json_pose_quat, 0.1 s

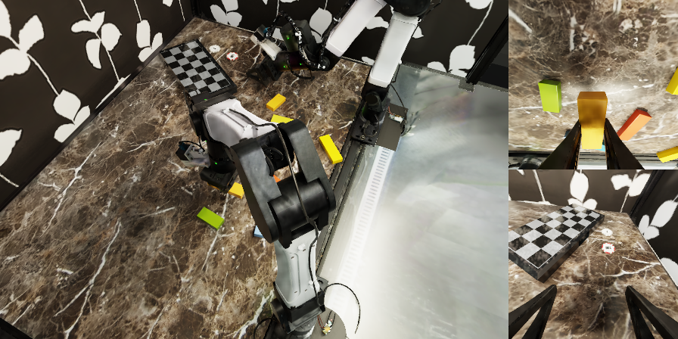R 377 -322 61, 87 -12 -48, -8 -99 11, 93. L 260 108 62, -1 0 -100, 1 -100 0, 28. Camera 27 455 740, 24 -51 -83, -91 -42 0
{"right": {"position": [0.377, -0.322, 0.061], "rotation": [0.067, 0.861, -0.009, 0.504], "gripper": 0.093}, "left": {"position": [0.260, 0.108, 0.062], "rotation": [0.002, 1.000, 0.003, -0.004], "gripper": 0.028}}

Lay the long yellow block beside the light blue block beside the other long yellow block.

{"left": {"position": [0.300, 0.051, 0.062], "rotation": [0.001, 1.000, 0.011, -0.006], "gripper": 0.016}}
